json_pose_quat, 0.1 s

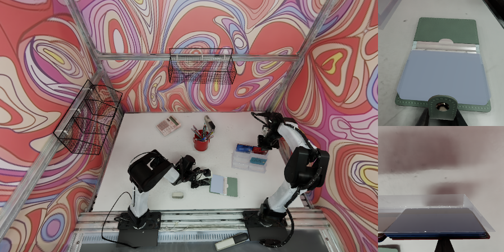R 329 -359 121, 4 -1 -100, -21 -98 0, 0. L 184 -41 13, -10 -85 -51, -99 10 2, 21. Camera -124 74 888, 63 -1 -77, -2 -100 1
{"right": {"position": [0.329, -0.359, 0.121], "rotation": [0.000, 0.994, -0.107, 0.021], "gripper": 0.000}, "left": {"position": [0.184, -0.041, 0.013], "rotation": [0.374, 0.586, -0.642, 0.324], "gripper": 0.021}}

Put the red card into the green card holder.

{"right": {"position": [0.327, -0.359, 0.126], "rotation": [0.006, 0.994, -0.102, 0.038]}, "left": {"gripper": 0.014}}
